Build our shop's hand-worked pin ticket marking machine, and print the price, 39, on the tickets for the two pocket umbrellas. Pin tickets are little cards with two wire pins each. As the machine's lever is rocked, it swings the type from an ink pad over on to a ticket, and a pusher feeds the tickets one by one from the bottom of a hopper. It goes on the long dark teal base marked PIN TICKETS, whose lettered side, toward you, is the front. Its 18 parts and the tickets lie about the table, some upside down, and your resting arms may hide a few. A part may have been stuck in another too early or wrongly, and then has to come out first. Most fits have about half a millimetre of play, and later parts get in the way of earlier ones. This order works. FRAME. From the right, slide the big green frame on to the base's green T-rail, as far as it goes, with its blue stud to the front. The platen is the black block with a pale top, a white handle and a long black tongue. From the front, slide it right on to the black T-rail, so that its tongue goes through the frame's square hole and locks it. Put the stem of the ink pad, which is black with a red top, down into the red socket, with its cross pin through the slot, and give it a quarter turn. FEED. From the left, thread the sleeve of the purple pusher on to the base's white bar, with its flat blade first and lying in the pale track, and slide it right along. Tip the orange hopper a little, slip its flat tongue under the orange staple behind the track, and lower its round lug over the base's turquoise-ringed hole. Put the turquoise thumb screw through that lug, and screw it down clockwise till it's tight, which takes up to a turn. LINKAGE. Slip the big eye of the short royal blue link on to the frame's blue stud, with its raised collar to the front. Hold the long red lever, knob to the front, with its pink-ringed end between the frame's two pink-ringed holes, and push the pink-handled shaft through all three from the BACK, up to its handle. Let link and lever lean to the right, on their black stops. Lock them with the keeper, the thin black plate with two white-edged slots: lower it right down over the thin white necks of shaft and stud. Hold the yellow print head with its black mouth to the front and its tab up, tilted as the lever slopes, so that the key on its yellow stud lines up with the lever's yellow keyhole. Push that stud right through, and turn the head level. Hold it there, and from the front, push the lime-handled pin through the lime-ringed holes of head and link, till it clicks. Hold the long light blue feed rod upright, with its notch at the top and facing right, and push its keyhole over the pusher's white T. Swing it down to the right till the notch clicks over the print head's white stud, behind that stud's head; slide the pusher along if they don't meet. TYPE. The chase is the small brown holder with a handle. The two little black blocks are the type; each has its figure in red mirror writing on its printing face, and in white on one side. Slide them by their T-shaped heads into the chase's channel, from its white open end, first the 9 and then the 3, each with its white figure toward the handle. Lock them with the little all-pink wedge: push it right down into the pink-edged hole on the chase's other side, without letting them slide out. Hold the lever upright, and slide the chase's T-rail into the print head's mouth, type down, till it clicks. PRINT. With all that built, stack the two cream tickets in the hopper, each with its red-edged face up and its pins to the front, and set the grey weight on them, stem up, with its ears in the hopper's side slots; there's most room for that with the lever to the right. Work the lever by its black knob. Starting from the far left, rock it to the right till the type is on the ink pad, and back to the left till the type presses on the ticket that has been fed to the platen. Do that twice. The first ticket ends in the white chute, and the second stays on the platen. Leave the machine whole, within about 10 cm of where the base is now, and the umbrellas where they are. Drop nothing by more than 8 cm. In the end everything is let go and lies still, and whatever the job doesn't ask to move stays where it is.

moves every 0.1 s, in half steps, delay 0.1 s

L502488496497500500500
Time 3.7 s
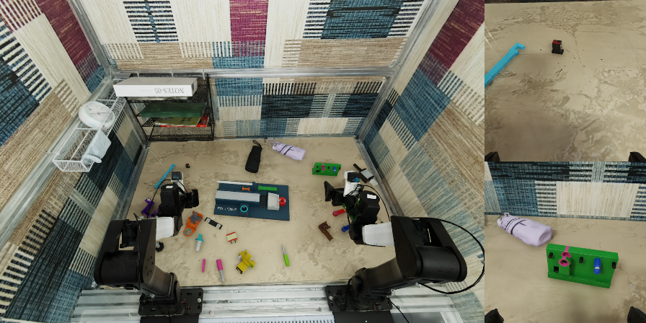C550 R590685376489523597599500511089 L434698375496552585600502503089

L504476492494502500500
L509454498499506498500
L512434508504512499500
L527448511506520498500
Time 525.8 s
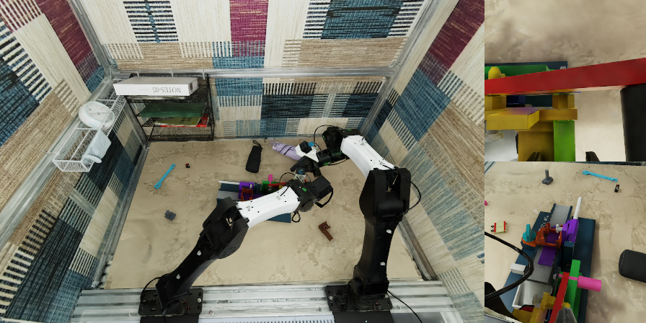C550 R542669378412547493492500600000 L546693362506582557599503485030

R494488492
R495488497
R495490497
R493490498
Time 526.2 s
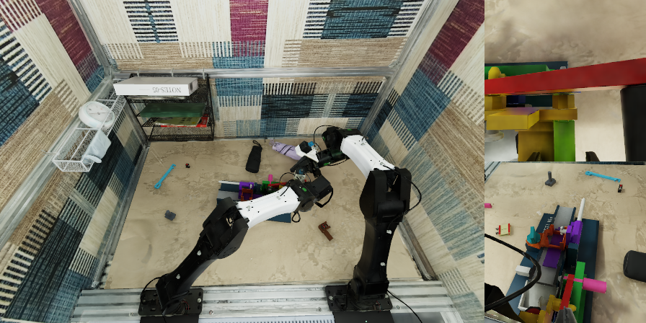C550 R542669377412547492492502600000 L546693362506582557599503485030

R494490500
R494490500
R497494500
hold
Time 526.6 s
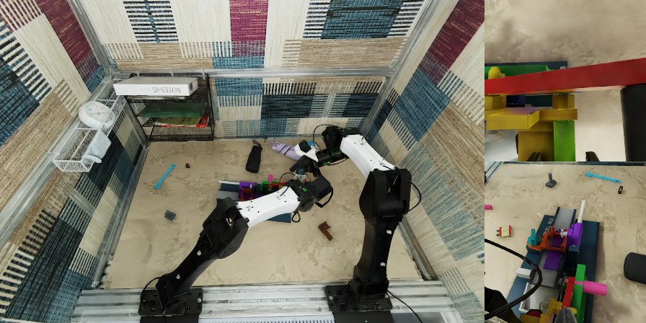C550 R541667377412547492491501600000 L546693362506582557599503485030

hold
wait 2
R513498510497500500500
R528494518493500498500
R537488534496500498500
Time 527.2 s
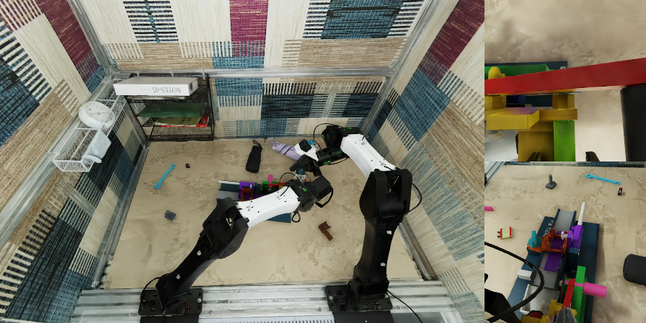C550 R542663377412547492491499600000 L546693362506582557599503485030

R543502545496502498500
R538520533490502498500 L495486494
R530524520487500498500 L490472485500500503500
R518528506487498498500 L489454481
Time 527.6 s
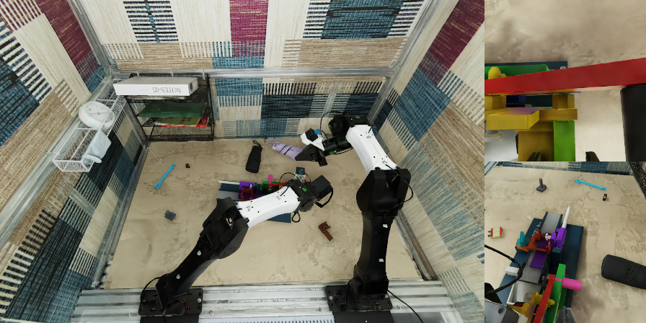C550 R547659384412547496493496600000 L545693362506582557599503485030

R513530502487498498500 L489440478
R509536495483498499500 L493440482
R509538495483498499500 L493442482
R507538496483500499500 L490442485
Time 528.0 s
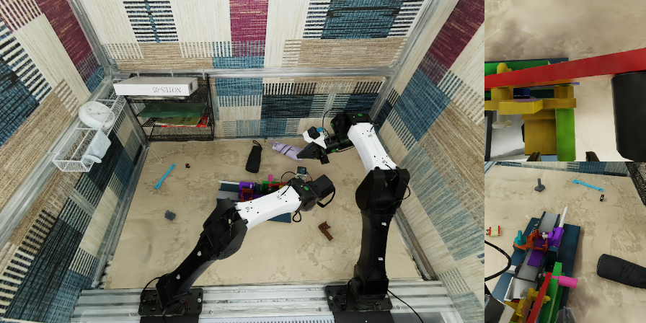C550 R548658385412547496492494600000 L545690360504583556599506484030

R507538496483500499500 L492438488503496495500
R506534495483500499500 L492440488503496495500
R504524492486500499500 L492446488503496495500
R504510489489500499500 L494446490503496495500
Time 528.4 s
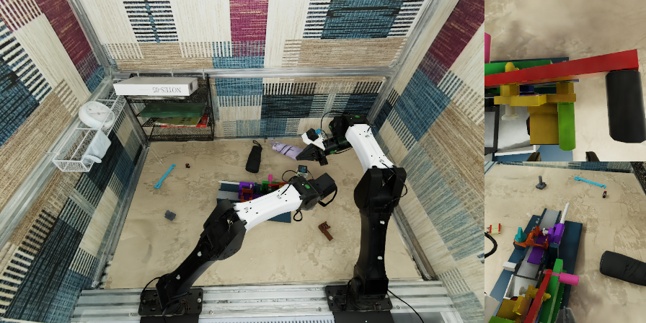C550 R548662386412547494492497600000 L545686359504583555599506484030

R504502486490500498500 L494446490505498493500
R504500486490500498500 L495444491505498493500
R502500487490500498500 L495452491505498493500
R501500486490500498500 L494456492505496493500
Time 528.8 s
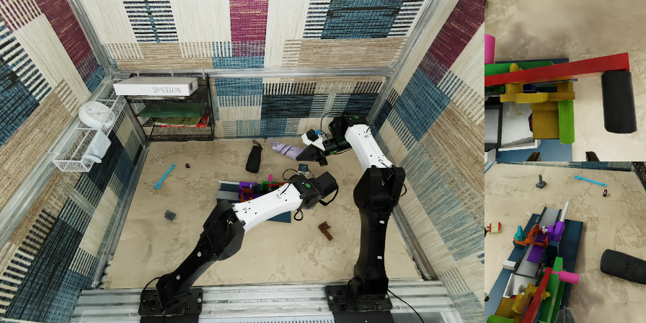C550 R548662386412547494492497600000 L545684359505583556599505484030

R501500486490500498500 L494458492505496493500
R501500486490500498500 L494458492505496493500
R501500486490500498500 L494458492505498496500
R501500486490500498500 L495458494505498496500
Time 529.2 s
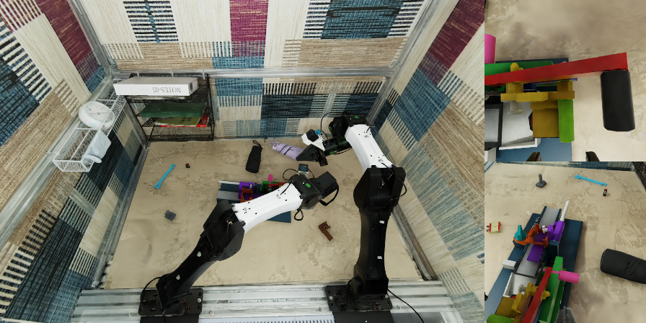C550 R548663386412547494492497600000 L545684358505583555599505484030

R501498486490500501500 L496462495506498495500
R500498487490500501500 L496472501505498496500
R500498487490500501500 L496488501
R500498487490500501500 L496508501
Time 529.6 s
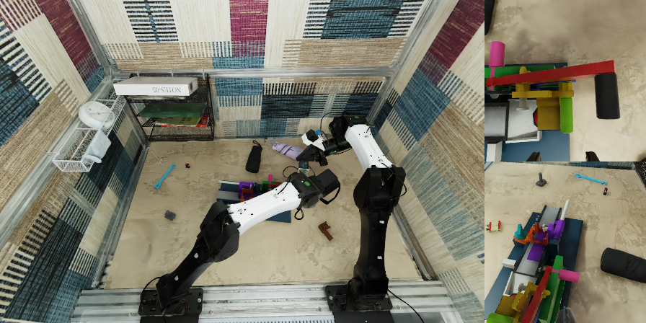C550 R548663386412547494492497600000 L545677358508581558599502485030

R500498487490500501500 L498516501
R500498487490500501500 L498516501
R500498487490500501500 L498516501
R500498487490500501500 L500516500
R500498487490500501500 L500516500
R500498487490500501500 L500516500
R500498487490500501500 L500516500
R500498487490500501500 L500514500
R500498487490500501500 L500486500502500496500
R500498487490500501500 L499454498505500490500
R500498487490500501500 L496410498510500481500
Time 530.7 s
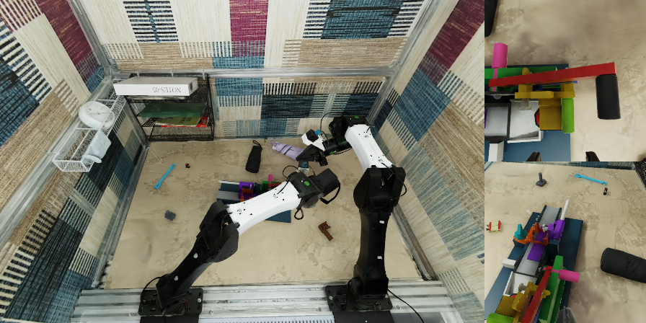C550 R548663386412547494492497600000 L545677358507581558599502485030

R500498487490500501500 L493368498515500471500
R500498487490500501500 L485326494520500465500
R500496487490500501500 L485346494517500467500
R501496486490500501500 L482344491517502467500
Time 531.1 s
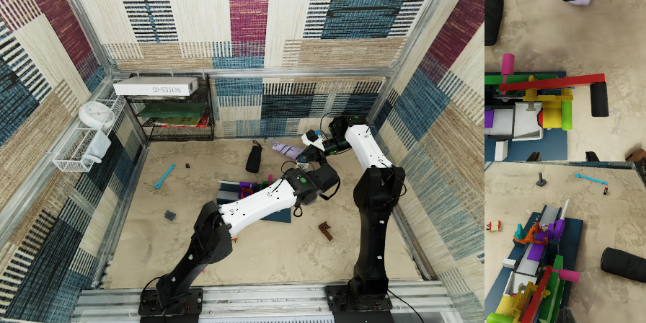C550 R548663386412547494492497600000 L543663357515577562599493485030

R500496484490500501500 L469352503516504473500
R500494484490500501500 L453346513519506476500
R500494484490500501500 L441370532517506486500
R500494484490500501500 L429400552513504494500
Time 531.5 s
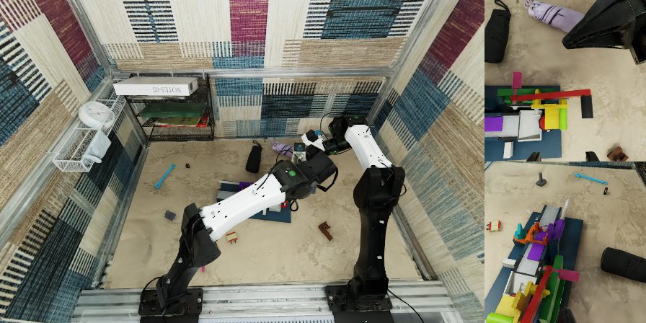C550 R548663386412547494492497600000 L539647358521571567598486483030

R500496484490500501500 L426434565508504504500
R500496484490500501500 L450460543504506505500
R500494484490500501500 L457476536501508507500
R500496484490500501500 L459486538498510510500
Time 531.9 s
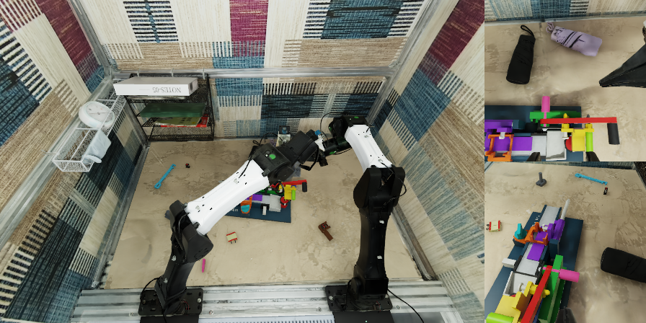C550 R548663386412547494491497600000 L528643368516571569599492486030

R501496486490500501500 L450492550498510513500
R500496484490500501500 L459492545499508508500
R498496486490500501500 L459504545496508511500
R498496486490500501500 L460512542493510514500
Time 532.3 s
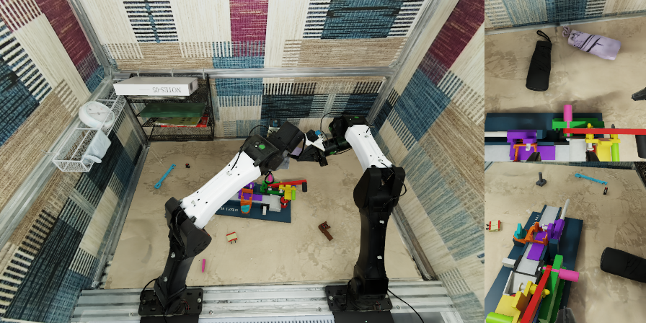C550 R548663386412547494491497600000 L519643376511572569599498486030

R498496486490500501500 L453516550492510515500
R498496486489500499500 L461508541495510510500
R500496484489500499500 L457506539495510510500
R500496484489500499500 L454504536495512510500
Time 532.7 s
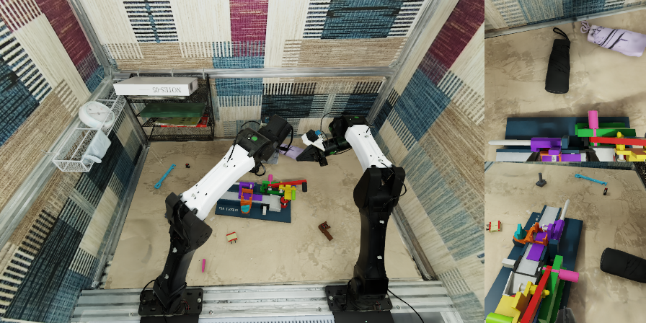C550 R548663386412547494492497600000 L511647383505575566599506486030

R501496486490500501500 L445510544492510512500
R500496484490500501500 L456508537495508510500
R500496484489500499500 L454512536492510509500
R500496484489500499500 L453510532492512509500
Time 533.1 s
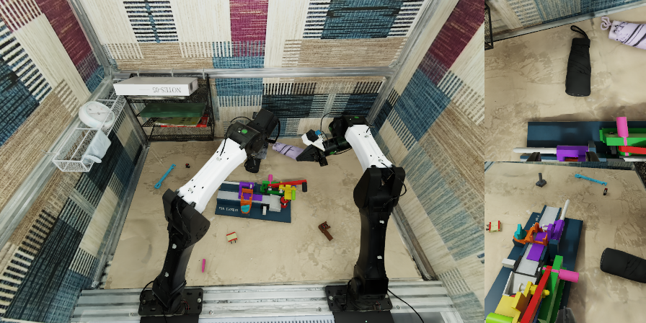C550 R548663386412547494492497600000 L502650389499578563598514485030

R501496486489500499500 L443512538491512511500
R501496486489500499500 L452506533494508505500
R501496486490500501500 L451506531494510505500
R500496484489500499500 L449506527492512506500
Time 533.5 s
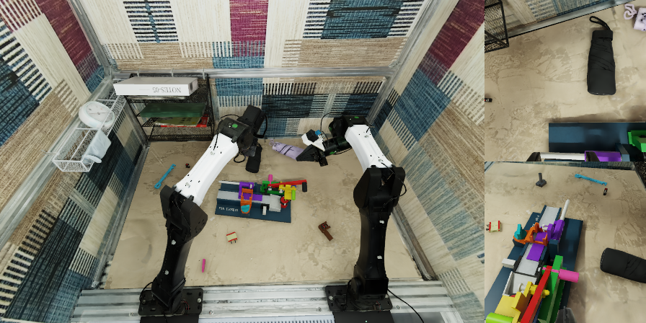C550 R548663386412547494492497600000 L492653395494580559597519484030

R500498484489500499500 L439512533491512508500
R500496484490500501500 L451510529492508506500
R501496486490500501500 L449510527491510505500
R501498486489500499500 L448506523491512505500
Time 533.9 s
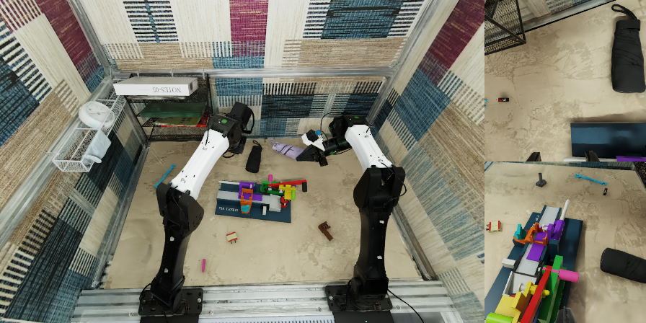C550 R548663386412547494492497600000 L482657399489583555595524482030

R500498484489500499500 L435506526491512505500
R500496484490500501500 L448502523494508502500
R501498486490500501500 L447506521493510501500
R500498484490500501500 L447508518491512502500
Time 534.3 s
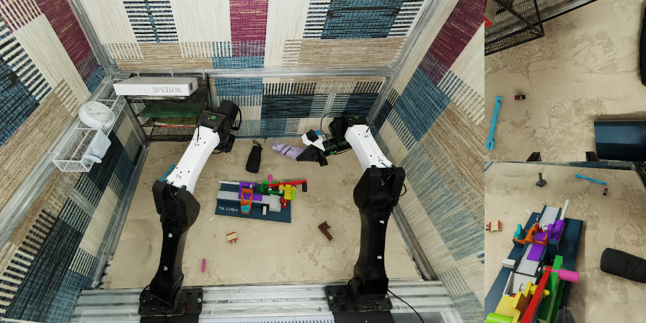C550 R548663386412547494492497600000 L471659403486585550594528480030

R500498484489500499500 L436510520490512503500
R500498484489500499500 L447506518493508501500
R500498484490500501500 L445508515493510501500
R501498486490500501500 L445508512492512499500
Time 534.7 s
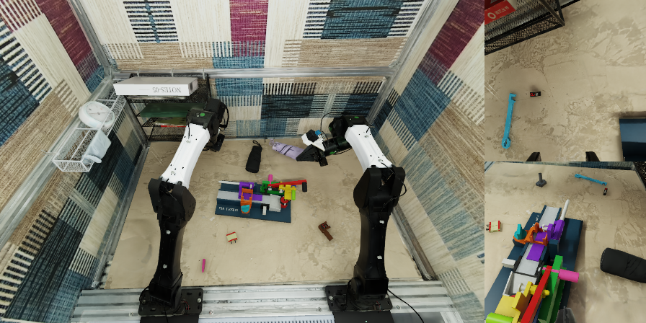C550 R548663386412547494492497600000 L460662405483587546592530477030

R501498486490500501500 L432510513490512501500
R498498486489500499500 L445510512492510499500
R500498484489500499500 L444510508492510499500
R500498484490500501500 L446510507490512498500
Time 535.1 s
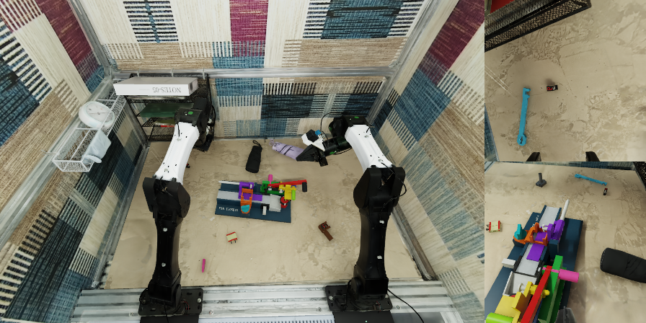C550 R548663386412547494492497600000 L448665406480589541591532474030

R501498486490500501500 L434510506490512498500
R501498486490500501500 L446506507495510497500
R500496487492500499500 L442510502492510496500
R500496487492500499500 L445510500492512496500
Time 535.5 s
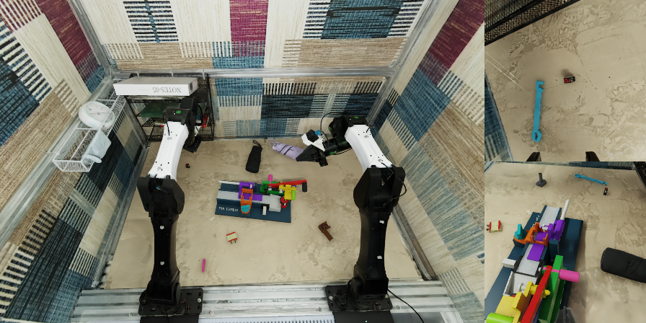C550 R548663386412547494492497600000 L437667407479591537590533471030

R500496487492500499500 L433516499489512496500
R500496487492500499500 L448510500493510495500
R500496487492500499500 L443508498493510495500
R500496487492500499500 L445506494495510494500
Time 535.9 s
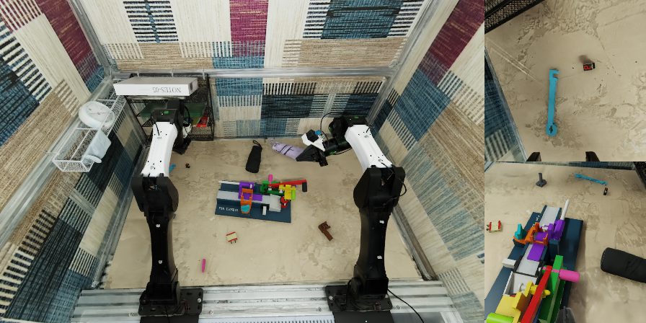C550 R548663386412547494492497600000 L426670406478593531589532468030

R501496486492500499500 L434512493492510494500
R501496486492500499500 L448510497495508494500
R501496486492500499500 L449524496491508492500
R500498487492500499500 L452532493489508491500
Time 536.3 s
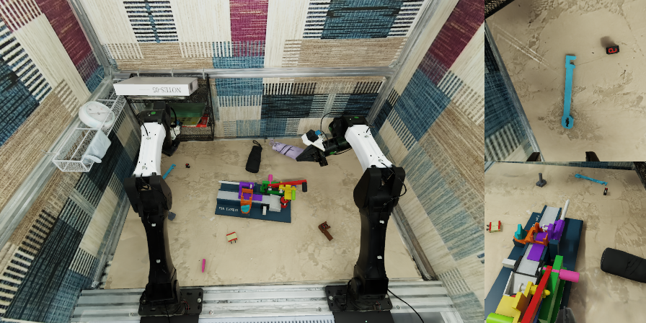C550 R548663386412547494492497600000 L415673404478594526589531466030

R500498487490500501500 L445538491488508489500
R500500487489500499500 L457526492492506491500
R500500487489500499500 L469536495491506489500
R500500487489500499500 L487542498491506489500
